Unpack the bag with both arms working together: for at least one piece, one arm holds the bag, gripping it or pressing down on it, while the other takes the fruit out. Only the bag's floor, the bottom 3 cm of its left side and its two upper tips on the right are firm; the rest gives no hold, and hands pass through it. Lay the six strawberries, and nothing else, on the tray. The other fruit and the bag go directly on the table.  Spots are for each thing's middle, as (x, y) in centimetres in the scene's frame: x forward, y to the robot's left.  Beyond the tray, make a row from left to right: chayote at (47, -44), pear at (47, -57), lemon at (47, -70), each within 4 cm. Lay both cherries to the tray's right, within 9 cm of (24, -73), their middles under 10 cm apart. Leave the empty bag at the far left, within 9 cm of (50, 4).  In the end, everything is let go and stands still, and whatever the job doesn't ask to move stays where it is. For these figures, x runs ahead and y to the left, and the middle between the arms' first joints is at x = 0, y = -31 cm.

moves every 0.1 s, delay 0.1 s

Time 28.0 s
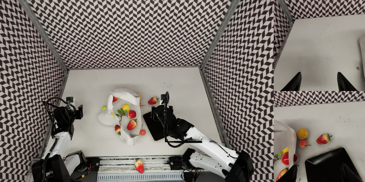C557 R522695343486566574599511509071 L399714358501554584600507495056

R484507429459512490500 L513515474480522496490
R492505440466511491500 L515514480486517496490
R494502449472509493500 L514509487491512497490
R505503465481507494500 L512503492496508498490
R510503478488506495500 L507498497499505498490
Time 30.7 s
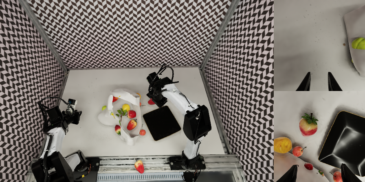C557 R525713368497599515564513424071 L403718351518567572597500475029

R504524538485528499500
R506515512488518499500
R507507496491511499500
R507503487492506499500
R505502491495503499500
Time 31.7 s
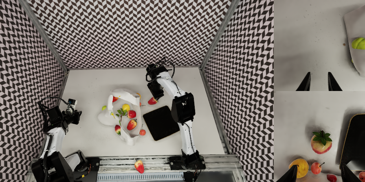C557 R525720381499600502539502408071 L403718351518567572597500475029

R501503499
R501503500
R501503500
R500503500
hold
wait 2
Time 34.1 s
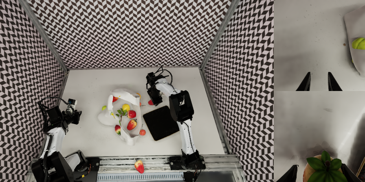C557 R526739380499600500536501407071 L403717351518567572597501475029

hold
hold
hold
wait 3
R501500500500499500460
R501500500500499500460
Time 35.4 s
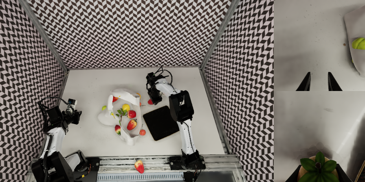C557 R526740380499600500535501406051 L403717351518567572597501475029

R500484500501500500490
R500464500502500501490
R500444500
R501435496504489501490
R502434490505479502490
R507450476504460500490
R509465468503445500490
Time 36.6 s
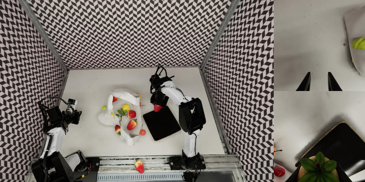C557 R531723361501600496594498467051 L403717351518567572597501475029

R501485468506432502490
R500504480505449502490
R498520491504465502490
R496526503505480503490
R494526509506488503490
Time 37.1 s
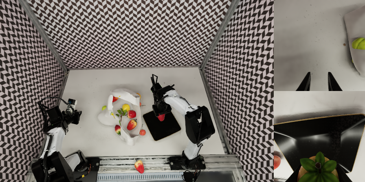C557 R533728347502600495594500533051 L403717351518567572597501475029

R492520512506493503490
R492517512506496503490
R492510511505497503490
R493505509505498502490
R493501508504498502490
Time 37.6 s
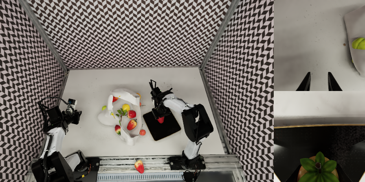C557 R533735348501600497593500537051 L403717351518567572597501475029

R495499506503498502490
R495498504502498502490
R495497504502498501490
R496497503
R496497503
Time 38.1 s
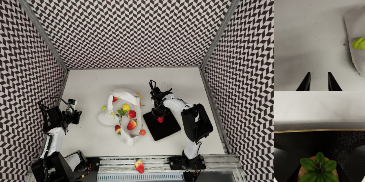C557 R532736349500600499593500538051 L403717351518567572597501475029

R496497503
R497497503
R497497503
R498497503
R498497502
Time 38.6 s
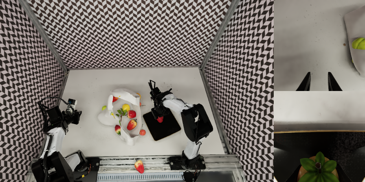C557 R532736349500600500592500539051 L403717351518567572597501475029

R499497502
R499497502
R499497502
R499498502
R499498501
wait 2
R500505500
R500510500
R500512500
R501515497
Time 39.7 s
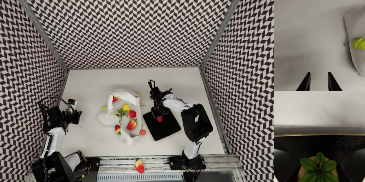C557 R531735351499600503592500539051 L403717351518567572597501475029

R503514495498500499514
R503513493497500499509
R503512493497500499508
R504511493496500499500
R504511492496500498500
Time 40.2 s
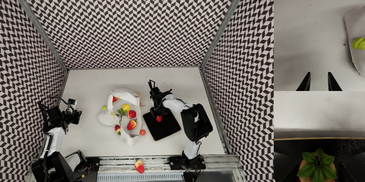C557 R531736352498600503592500539060 L403717351518567572597501475029

R504511492496500498500
R504509493497501498500
R503498496499501500500
R501486500
R500467501502500501500
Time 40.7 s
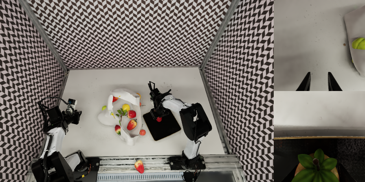C557 R532739350500600500592500539060 L403717351518567572597501475029

R500448501503500502500
R494436500508502504500
R490433495511504505500
R477435481518509510510
R465436473525514515510
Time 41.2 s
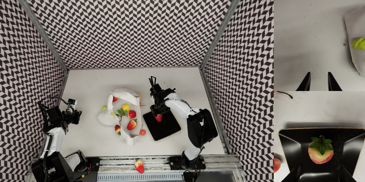C557 R528721349495599510592501539064 L403717351518567572597501475029

R453446474528517517505
R447457482528520518500
R439470501525520516500
R434477513523520515500
R428483528519519513500
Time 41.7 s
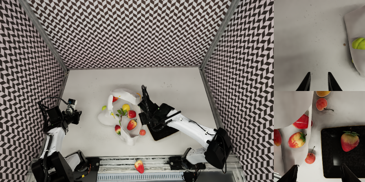C557 R508708336482591536594506533069 L403717351518567572597501475029

R422485539517517512500
R421492547511518515500
R424499548506519517500
R430509549499522521500
R433515549495524524500
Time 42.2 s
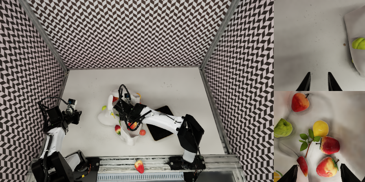C557 R475713349481586548598513516069 L403717351518567572597501475029

R446516542492523524500
R457514537490522523500
R474502525493516517500
R484492516497511513500
R491487508500506509500
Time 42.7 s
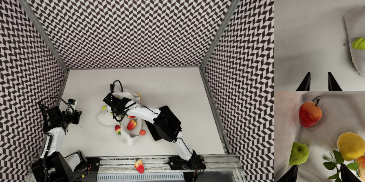C557 R461723360476587543595530493069 L403717351518567572597501475029

R493487507501504507500
R493487507502503506500
R494487508502503505500
R494487507502502505500
R496490506502502504500
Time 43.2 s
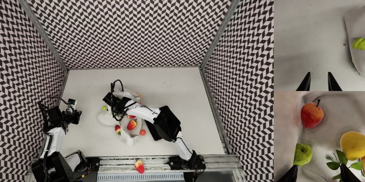C557 R460721360474586543594534490069 L403717351518567572597501475029

R499495504
R501497502
R501498502
R501498501
hold
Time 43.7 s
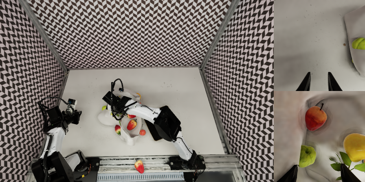C557 R459720361472585545593536489069 L403717351518567572597501475029

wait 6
R498502515504504497500
R495504530508507494500
R493510547512512490500
R497525554513515485500
R503541545509514484500
R507548535506511485500
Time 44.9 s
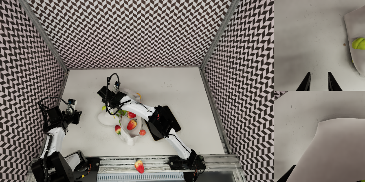C557 R452717377478577559592537486069 L403717351518567572597501475029

R508551523502507488500
R505550518501504491500
R503545513500502493500
R501540510500501495500
R499531508500500496500
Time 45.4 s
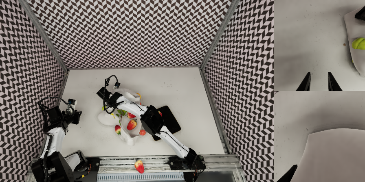C557 R453732386489577563593530479069 L403717351518567572597501475029

R499524506500500496500
R500518504500500496500
R502518501500500496500
R505519499499500495500
R505520498499500494500
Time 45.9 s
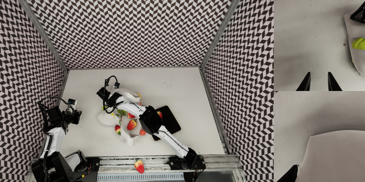C557 R451733388488576564593532479069 L403717351518567572597501475029

R506521498498500494500
R506521498498500494500
R505519498498499495500
R504514498499499496500
R503506499
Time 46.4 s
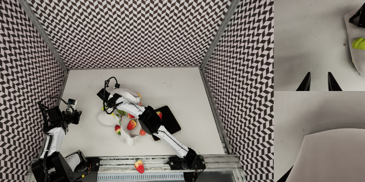C557 R452737387491577563594528479069 L403717351518567572597501475029

R502503499
hold
hold
hold
hold
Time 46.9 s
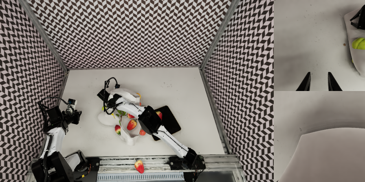C557 R453738387492577563594526480069 L403717351518567572597501475029

hold
R499498501
R499498500
R499498501500500501460
R499498500500500501460
R499497500500500501460
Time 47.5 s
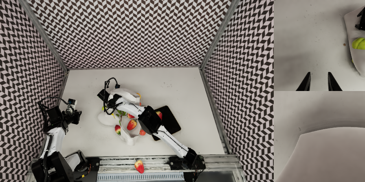C557 R453739387492577563594526480055 L403717351518567572597501475029

R499498500500500501460
R499498500500500501460
R499498500500500501460
R499484499501500502490
R500470497502500503490
R504452490502500503490
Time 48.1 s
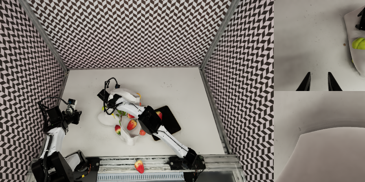C557 R453739387492577563594526480055 L403717351518567572597501475029

R507434482502500503490
R511422475503499504490
R514420470503498503490
R522431454503492500490
R529443443504487498490
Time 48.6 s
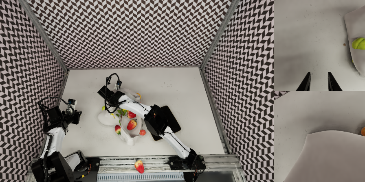C557 R459717379490576564594528482055 L403717351518567572597501475029

R537456434505482495490
R534456436507478497490
R535460442510474497490
R538467445511471497490
R545480453511467495490
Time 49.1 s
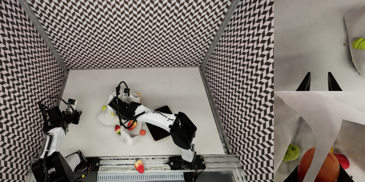C557 R481707352482576563598517508055 L403717351518567572597501475029

R549490461512464494490
R553499475512463493490
R556504487512463493490
R558505500510464494490
R557506505507464494490
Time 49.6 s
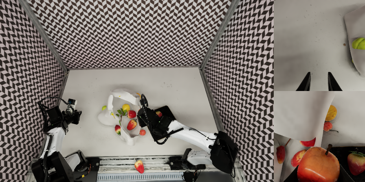C557 R511711342468573560590503544055 L403717351518567572597501475029

R555508508503464494490
R553513508499463494490
R552514506496463495490
R552514504494462496490
R539506503495465500490
